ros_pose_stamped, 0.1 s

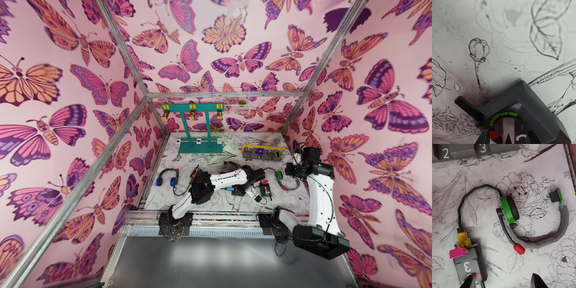R 219 -375 217, 41 -10 -91, -25 -97 0, 43. L 164 -118 58, 2 -3 -100, -68 73 -3, 28. Camera -107 35 872, 63 3 -78, 2 -100 -2
right_pose: {position: {x: 0.2191, y: -0.3748, z: 0.2169}, orientation: {x: 0.968, y: -0.126, z: 0.214, w: 0.026}}
right_gripper: {position: 0.0433}
left_pose: {position: {x: 0.1638, y: -0.1183, z: 0.0575}, orientation: {x: -0.365, y: 0.931, z: -0.017, w: 0.002}}
left_gripper: {position: 0.0285}

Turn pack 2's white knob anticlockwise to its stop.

right_pose: {position: {x: 0.2192, y: -0.3747, z: 0.2169}, orientation: {x: 0.968, y: -0.126, z: 0.214, w: 0.025}}
right_gripper: {position: 0.0441}
left_pose: {position: {x: 0.1655, y: -0.1139, z: 0.0494}, orientation: {x: -0.366, y: 0.930, z: -0.007, w: 0.003}}
left_gripper: {position: 0.0300}
